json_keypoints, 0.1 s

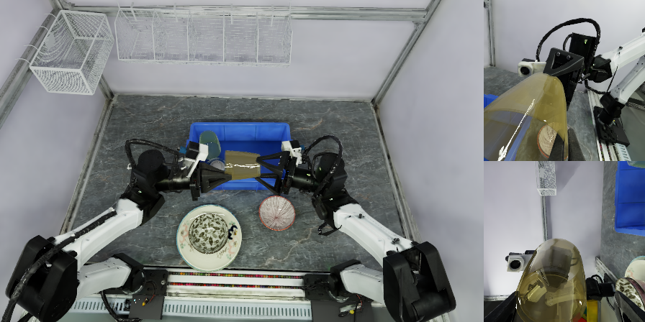R 265 -61 255, 26 97 -3, -5 -2 -100, 87. L 229 31 276, 11 -99 -3, -96 -11 25, 4. Camera -104 -15 930, 50 1 -86, 3 -100 1
{"right": {"points": [234.2, -177.3, 258.7, 267.3, -60.2, 308.3, 262.5, -62.5, 201.4]}, "left": {"points": [215.8, 150.0, 279.0, 217.2, 29.4, 278.8, 239.9, 32.0, 272.8]}}

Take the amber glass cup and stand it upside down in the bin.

{"right": {"points": [238.3, -165.0, 270.9, 268.0, -48.1, 323.7, 268.8, -49.5, 215.5]}, "left": {"points": [215.9, 150.0, 278.9, 219.0, 29.6, 278.1, 238.2, 31.8, 273.0]}}
